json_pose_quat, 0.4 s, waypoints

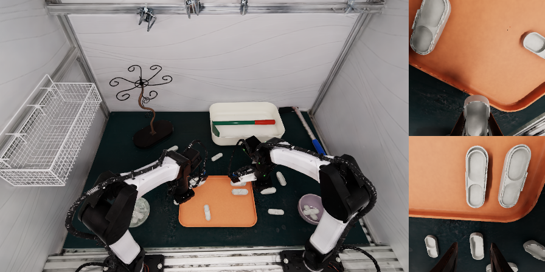R 267 -160 61, -3 -3 -100, 100 1 -3, 38. L 221 149 65, -2 1 -100, -84 -54 1, 23. Camera -142 77 865, 65 -3 -76, -3 -100 1
{"right": {"position": [0.267, -0.160, 0.061], "rotation": [0.000, -0.704, -0.710, 0.021], "gripper": 0.038}, "left": {"position": [0.221, 0.149, 0.065], "rotation": [0.001, -0.878, 0.479, 0.010], "gripper": 0.023}}

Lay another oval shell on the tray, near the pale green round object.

{"right": {"position": [0.270, -0.203, 0.066], "rotation": [-0.003, -0.687, -0.727, 0.006], "gripper": 0.039}, "left": {"position": [0.263, 0.113, 0.067], "rotation": [-0.003, -0.786, 0.618, 0.002], "gripper": 0.018}}
